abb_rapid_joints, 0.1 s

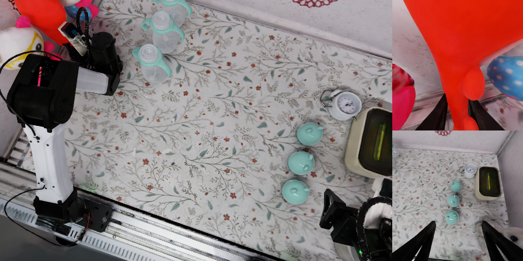R joints -5 46 52 -54 -7 -7, 236 -303 233, 69 6 -72, 10 -100 0, 82. L joints 7 140 68 54 -67 -14, 466 522 50, 26 96 -11, 97 -26 -2, 36. Camera 156 7 762, 22 6 -97, 31 -95 1
T_ROB_R: MoveAbsJ [-4.9,45.7,52.4,-53.9,-7.3,-7.2], vmax, fine, tool0;
T_ROB_R: g_MoveTo 82.4;
T_ROB_L: MoveAbsJ [7.4,140.3,68.4,54.2,-67.2,-14.5], vmax, fine, tool0;
T_ROB_L: g_MoveTo 35.8;

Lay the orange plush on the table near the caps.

T_ROB_R: g_MoveTo 83.2;
T_ROB_L: MoveAbsJ [6.3,136.1,66.8,52.0,-67.8,-14.1], vmax, fine, tool0;
T_ROB_L: g_MoveTo 0.0;
